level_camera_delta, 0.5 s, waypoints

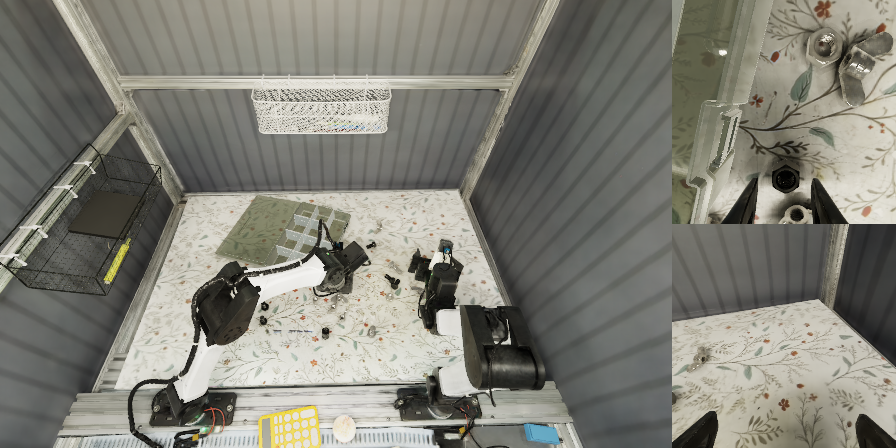R 293 763 501, 22 26 94, 97 4 -23, 94. L -3 843 448, 4 94 35, 100 -1 -10, 37. Camera 874, 0 77 63, 100 1 0

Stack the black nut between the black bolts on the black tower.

R500500500500500500500 L500513501499499501501
